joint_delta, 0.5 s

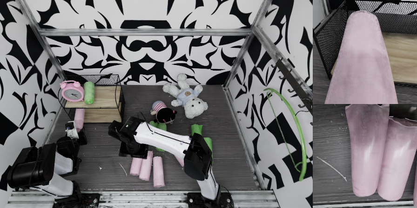R joints 64 115 105 -80 -1 69, 173 42 128, -1 3 -100, -11 -99 -3, 70. L joints 12 90 8 69 3 -1, 342 364 75, 96 13 -26, 14 -99 0, 36. Camera -127 -44 899, 62 -2 -79, -1 -100 2

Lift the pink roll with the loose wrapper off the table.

R504517510489510506499 L605514497520659538464
